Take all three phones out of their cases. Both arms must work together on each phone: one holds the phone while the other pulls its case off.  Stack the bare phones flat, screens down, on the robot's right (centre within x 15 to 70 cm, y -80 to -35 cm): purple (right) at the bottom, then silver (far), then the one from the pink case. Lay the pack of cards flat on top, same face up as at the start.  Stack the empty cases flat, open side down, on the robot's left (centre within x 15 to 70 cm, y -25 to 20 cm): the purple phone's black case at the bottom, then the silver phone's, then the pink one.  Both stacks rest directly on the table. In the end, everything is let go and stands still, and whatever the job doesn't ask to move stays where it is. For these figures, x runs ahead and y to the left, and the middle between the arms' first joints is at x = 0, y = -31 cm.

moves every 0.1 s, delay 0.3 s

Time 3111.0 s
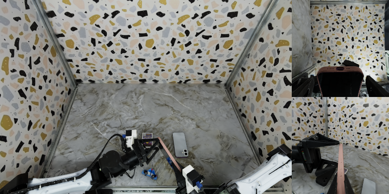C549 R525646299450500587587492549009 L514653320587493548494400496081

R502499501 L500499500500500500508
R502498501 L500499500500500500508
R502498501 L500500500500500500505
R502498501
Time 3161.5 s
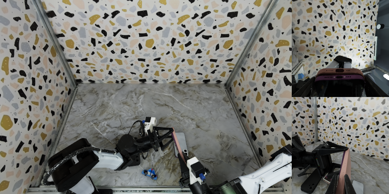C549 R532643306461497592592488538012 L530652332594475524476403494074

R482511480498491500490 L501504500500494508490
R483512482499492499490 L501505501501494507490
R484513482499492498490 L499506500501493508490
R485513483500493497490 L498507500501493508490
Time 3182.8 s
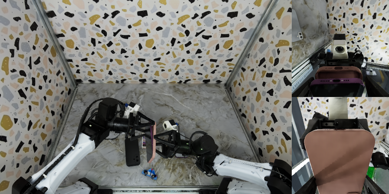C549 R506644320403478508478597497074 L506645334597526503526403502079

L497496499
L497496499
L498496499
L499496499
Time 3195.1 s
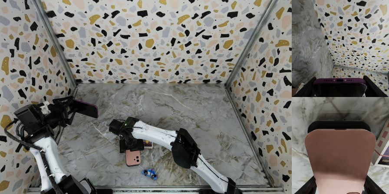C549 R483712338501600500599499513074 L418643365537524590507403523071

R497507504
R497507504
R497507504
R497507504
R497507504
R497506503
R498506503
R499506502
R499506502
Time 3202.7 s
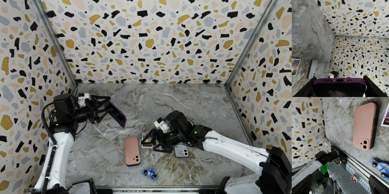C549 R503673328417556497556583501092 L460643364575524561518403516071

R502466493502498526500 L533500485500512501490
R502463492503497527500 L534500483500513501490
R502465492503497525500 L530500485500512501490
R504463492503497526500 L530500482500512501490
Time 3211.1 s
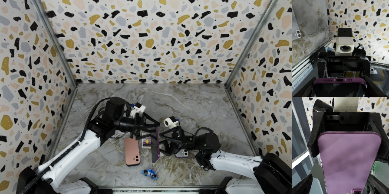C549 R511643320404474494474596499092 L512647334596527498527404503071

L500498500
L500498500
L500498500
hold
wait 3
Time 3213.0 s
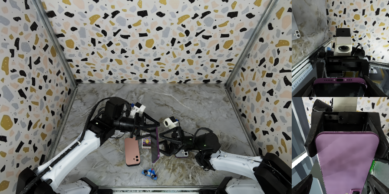C549 R510643320404474494474596499092 L512646334596527498527404502071

hold
hold
R500498501
R500497500
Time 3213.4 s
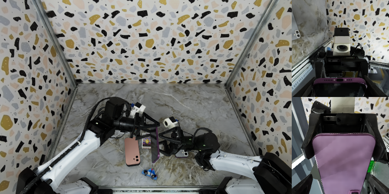C549 R510644321403474495474597499092 L512646334596527498527404502071

R500498500
hold
hold
hold
R499499500500500501492
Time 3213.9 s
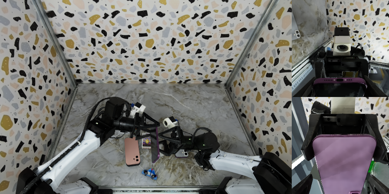C549 R510643321404474495474597499092 L512646334596527498527404502071

R498499500500500501492
R498499499500500501495
R499497498
R500497499
R500497499
R501496499
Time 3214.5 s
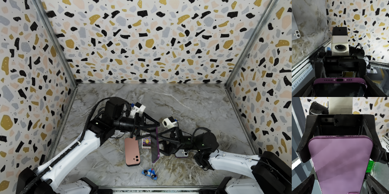C549 R509644321403475495475597498085 L512646334596527498527404502071

R501496499
R501497499
R501497499
R500498499
hold
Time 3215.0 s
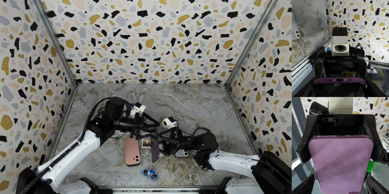C549 R509644321403474495474597498085 L512646334596527498527404502071

hold
hold
hold
R500501500500500500468
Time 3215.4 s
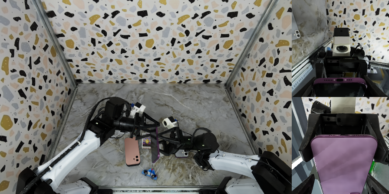C549 R509643321404474495474596499085 L512646334596527498527404502071

R499501500500500500468
R500499500501500500483
R500499500501500500483
R500499500501500500483
hold
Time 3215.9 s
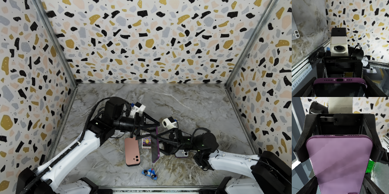C549 R509644321404474495474597498071 L512645334597526498526403502071

hold
hold
hold
hold
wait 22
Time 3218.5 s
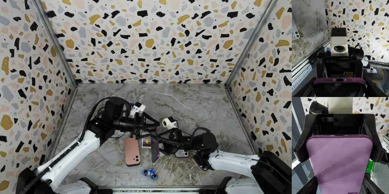C549 R509644321403474495474597499071 L512645334597526498526403501071

hold
L500501500499500500518
L500501500499500500518
L500501500500500500514
R501502499 L501496501502501498500
R501502500 L501496501503501498500
R501502500 L501496501503501498500
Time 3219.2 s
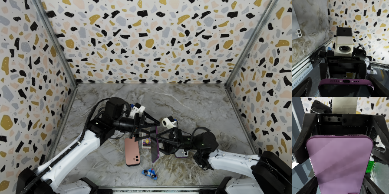C549 R508643321404474494474597499071 L511647333596528498528404504088

L501495500503501498500
R501502499 L501496500502501498500
L501496500502501498500
L501496500
L501497499
R501502500
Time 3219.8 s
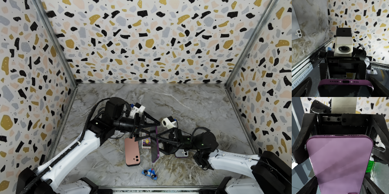C549 R508643321403474494474597499071 L511647334596528499528404503088

R501502500
R501502500
hold
hold
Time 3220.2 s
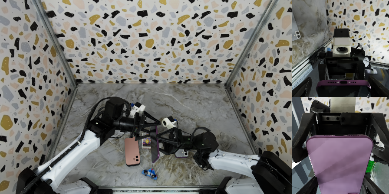C549 R509643321404474494474597499071 L512646334596527499527404501088

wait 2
L491499500
L482497501
L483497500
L481495497
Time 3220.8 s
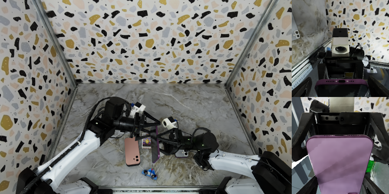C549 R509644320404474494474597499071 L512646334597526498526403501088

L482492493
L480491494
L486490494
L489489493
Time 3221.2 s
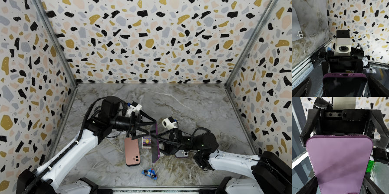C549 R509644320403474494475597499071 L507646335596526499526404503088

L490489493
L488489494
L488489494
L488490494
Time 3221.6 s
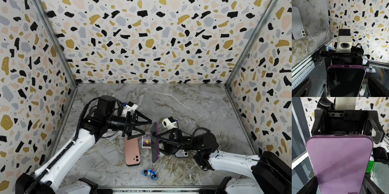C549 R509644321403474495474597499071 L503646335596527499527404503088

L489490494
L492490494
L495491493
L497492494
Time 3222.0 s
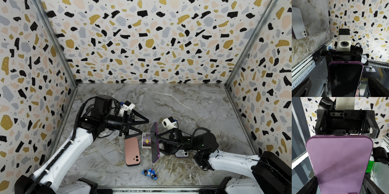C549 R509644321403474495474597499071 L500645335596527499527404503088

L497492495
L497492495
L497491496
L498492496
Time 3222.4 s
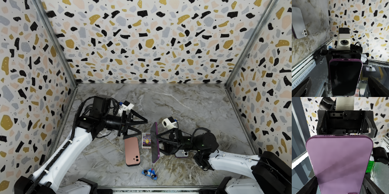C549 R509644321403474495474597499071 L499645335596527498527404503088

L499495497
L499499498
hold
hold
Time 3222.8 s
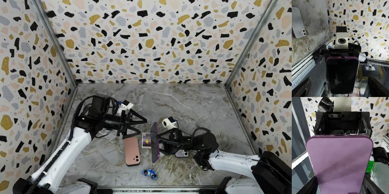C549 R509644321403474495474597499071 L498643334596526498526404502088

hold
hold
R506508505500500492490 L489501502499492501500
R512517509500500484490 L477502504498485503500
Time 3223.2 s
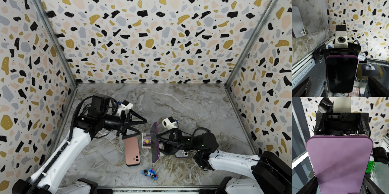C549 R509644321403474495474597499071 L498643334596526498526404502088

R516525512499500477490 L467504506496478504500
R516532513498498472490 L465512507492475506500
R514540512496497468490 L465519509489474507500
R515546511493496466490 L465521511487474507500
R518550508492496466490 L463522511487473506500
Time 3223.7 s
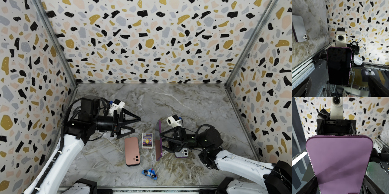C549 R513645323401485498485599503071 L491639334596525512525403501088

R521551504491495466490 L463522510487473506500
R523551501491495467490 L462522510487473506500
R523551500490494467490 L462521510488473506500
R525550499490495468490 L461521510488473505500
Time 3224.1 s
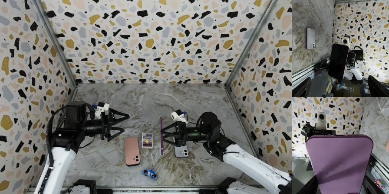C549 R518652331401513502513599505071 L479639336589530535527405513088

R527546498490496468490 L461519509489473505500
R528542498491497469490 L460518509489473505500
R528539498491497470490 L460517509489473505500
R528537499491498470490 L459515509490473505500
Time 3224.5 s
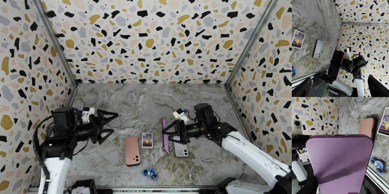C549 R523663336410543501543590504071 L468641338576536555526407525088

R528536500491499471490 L458512509491473505500
R528535500491500471490 L457509509492472505500
R528534500491500471490 L457506508493472505500
R527534500490500470490 L457506508493472505500
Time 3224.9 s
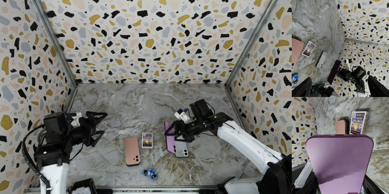C549 R530673340426568501568573503071 L456644340558543569522410538088

R527533500490500470490 L455506508493471505500
R527533499490500470490 L454506508494471505500
R528532497490501470490 L453506508494470505500
R529532497490501470490 L452505508494470506500
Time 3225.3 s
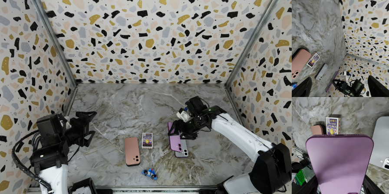C549 R537681345448586503586552502071 L445645341538549578515413547088

R530531497490502470490 L451502508495470506500
R530534497491502470490 L461500508497477505500
R528535495491503472490 L472500507499484504500
R523528491490503478490 L481498507500489503500
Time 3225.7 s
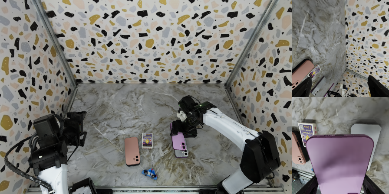C549 R543690350474596503596526501071 L434647342516555582506417555088

R517525488491503485490 L485497507501492503500
R513522487491503490490 L488496507501494502500
R510523485491503493490 L489496507502495502500
R509524481490503494490 L491496506502496502500
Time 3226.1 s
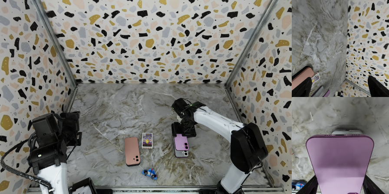C549 R548699353495600502600505501071 L428648342505558581500419558088

R510525478488503494490 L494497504502497502500
R510524477488502494490 L497498502
R509523478488502495490
R510524477488502495490
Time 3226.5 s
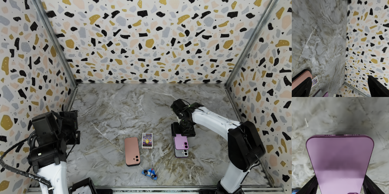C549 R549702355498600505600502500071 L426648344501558582499418558088

R510523476488502495490 L501502500
R510523476488502495490 L502502499
R510521476488502495490 L501502499
R509518476488502495490 L502502499
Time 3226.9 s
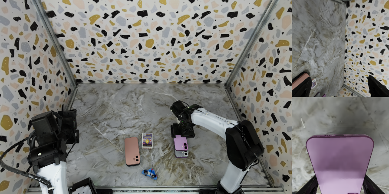C549 R549705355498600505600502500071 L425647344498557582499418557088

R509516476488502494490 L502502499
R510514476487502494490 L501502499
R510514475487502494490 L501502499
R511514475487503494490 L502502499
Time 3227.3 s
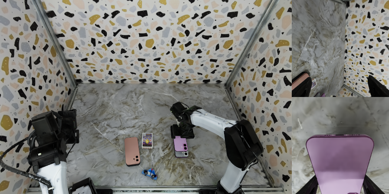C549 R548707355498600505600502500071 L425647344498557582499418557088

R510511477489502495490 L502502499
R508507480491502496490 L501502500
R506502485493501498490 L501502500
R503500491495501499490 L501502500
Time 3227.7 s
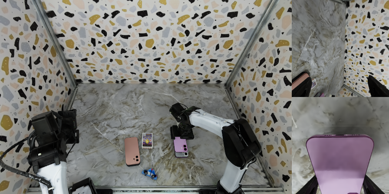C549 R549710354500600502600500500071 L425647344498557582499418557088

R501500495 L501502500
R500500497 L501502500
L501502500
R499499501 L501502500
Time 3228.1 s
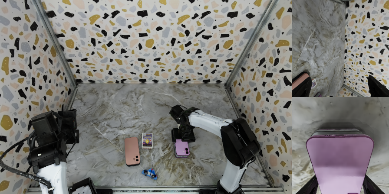C549 R551711350503600496600497498071 L425647344498556583499417556088

R499499502 L501502500
R499499502 L500502500
R499499502 L500502500
R499499502 L500502500
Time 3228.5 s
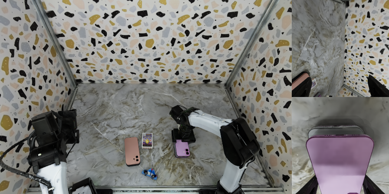C549 R551711349503600494600497498071 L425647344499557582499417556088

R500499502 L499502500
R500499502
R499499502
R499499502
R499499502
hold
R497499504
R496500507
R496500507
R498503504
R499505501
R499506501
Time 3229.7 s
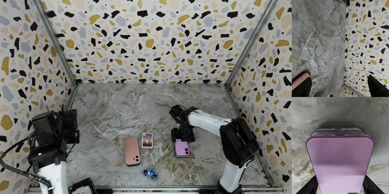C549 R550711350503600495600497498071 L425647344499557582499418557088

R499508501
R500507501
R500506500
R501505499
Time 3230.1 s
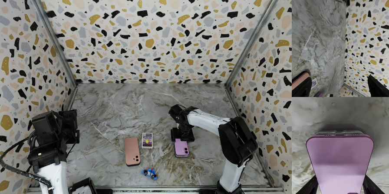C549 R550712351503600494600497498071 L425647344499557582499418557088

R501505498
R501505498
R501505497
R502504497
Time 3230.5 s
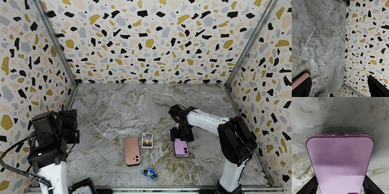C549 R550712352503600495600497498071 L425647344499557582499418557088

R502504497
R501502498
hold
hold
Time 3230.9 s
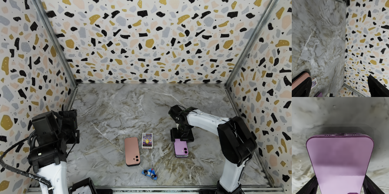C549 R550713351503600495600497498071 L425647344499557582499418557088

hold
R500500500500500500514
R500500500500500500514
R500500500500500500512
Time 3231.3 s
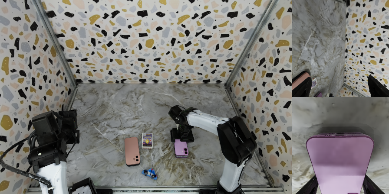C549 R550713351503600495600497498071 L425647344499557582499418557088

hold
hold
hold
hold
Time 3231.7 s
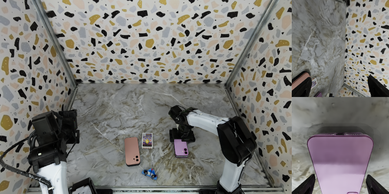C549 R550713351503600495600497498083 L425647344499557582499418557088

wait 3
R500485500
R500470500
R500455500
R499444503
R500455501
R502470497
R503484495
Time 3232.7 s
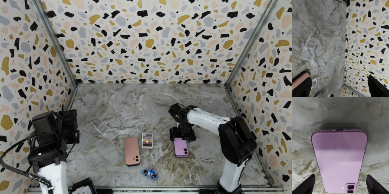C549 R550708351504600493600496498083 L425647344499557582499418557088

R502488497
R501489500
R500489501
R499489502503500501500
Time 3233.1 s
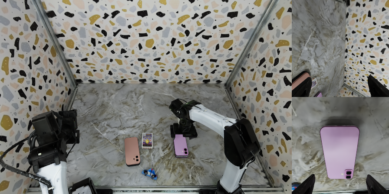C549 R550701351504600493600496498083 L425647344499557582499418557088

R498490503503500501500
R499494502
R500498501
hold
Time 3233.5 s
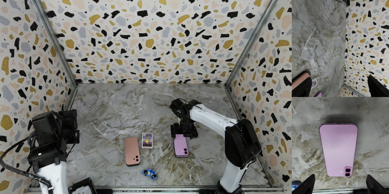C549 R550700351504600494600496498083 L425647344499557582499418557088

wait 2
R485503501500500501493
R470505503501499501493
R458506505501500501495
R454511506
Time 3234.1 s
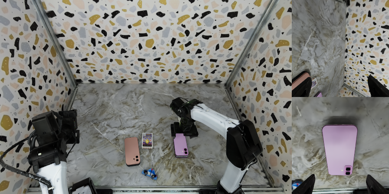C549 R550698351503600495600497498082 L425647344499557582499418557088

R456516506499503499500
R457516505499503499500
R457515505499503500500
R457514505500503500500
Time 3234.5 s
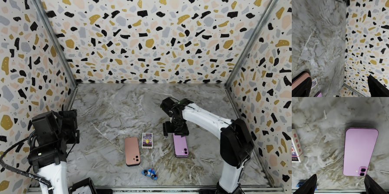C549 R537697353501600499600499501077 L425647344499557582499418557088

R461514504499503499500
R473514502498503498500
R478514502498503498500
R482514501498503498500
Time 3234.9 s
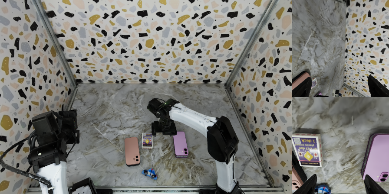C549 R522699355499600501600501502077 L425647344499557582499418557088

R482514502498502498500
R484514502498502498500
R486514500498502498500
R489514500498502498500
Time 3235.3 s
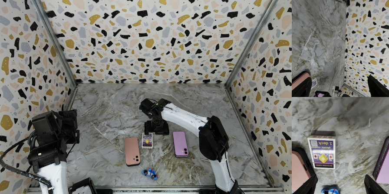C549 R514700355498600501600502500077 L425647344499557582499418557088

R491514500498501498500
R491514501498501498500
R491515501498501498500
R491515500498501498500
